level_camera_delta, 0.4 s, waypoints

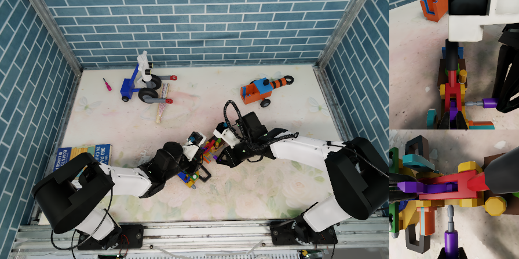R 80 785 341, -64 77 3, 63 50 60, 11. L 13 759 366, 66 44 61, 68 0 -73, 7. Camera 833, -1 86 51, 100 1 0

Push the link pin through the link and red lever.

R499499502500500500489 L498499499505501495493
